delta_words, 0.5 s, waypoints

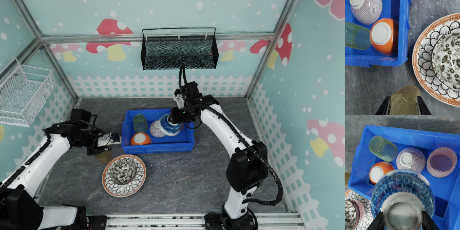R 10 662 520, -47 81 35, 86 35 36, 47. L -285 717 412, 39 87 30, 9 29 -95, 28. Camera 884, 0 77 64, 100 0 0

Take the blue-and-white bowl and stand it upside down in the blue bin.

R right 18 down 19 away 2 ccw 4 tipright 18 close 45 L left 46 down 20 near 23 tipnear 11 tipleft 18 open 1
